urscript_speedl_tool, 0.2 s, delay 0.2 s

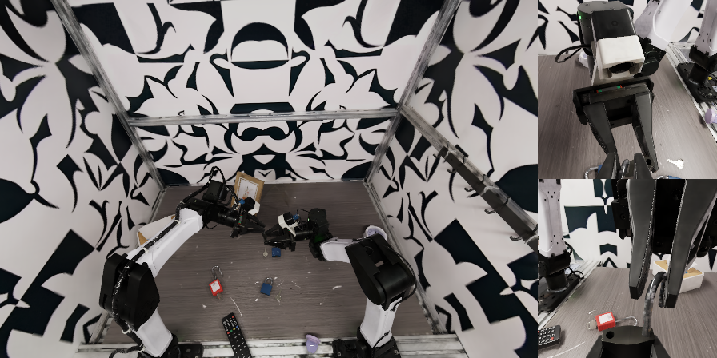R -18 670 364, -98 0 -18, -18 2 98, 31. L -38 621 378, 92 37 -12, -11 -4 -99, 15. Camera 877, -1 72 70, 100 2 0

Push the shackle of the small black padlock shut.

speedl(in_tool([0.001, 0.006, 0.001, 0.00, 0.00, 0.00]), a=5) # right
rq_move(255) # right
speedl(in_tool([-0.009, 0.000, 0.006, 0.00, -0.01, -0.01]), a=5) # left
rq_move(255) # left
